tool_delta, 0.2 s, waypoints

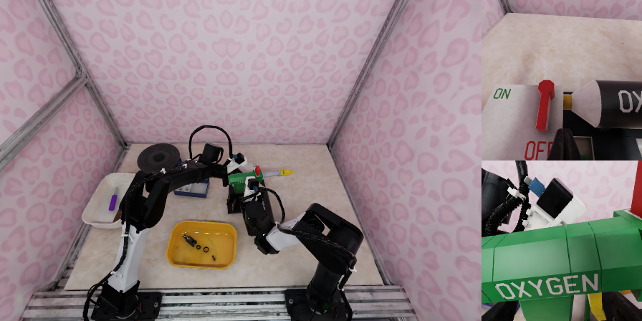R 25 676 467, -24 8 97, 96 20 22, 88. L 34 725 550, 88 46 12, 14 -1 -99, 2. Camera 828, 2 75 66, 100 -3 0

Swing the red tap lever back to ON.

R500500500500500500501 L496495518503501501499
